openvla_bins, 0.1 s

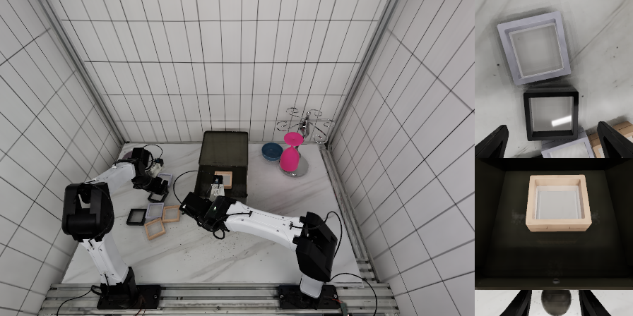R -64 167 803, 3 -6 100, 100 4 -3, 50. L -363 138 987, 8 45 89, 96 21 -19, 91. Camera 902, 0 -65 -76

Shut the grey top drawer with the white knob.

128 120 135 131 128 128 139 128 128 128 128 128 128 254
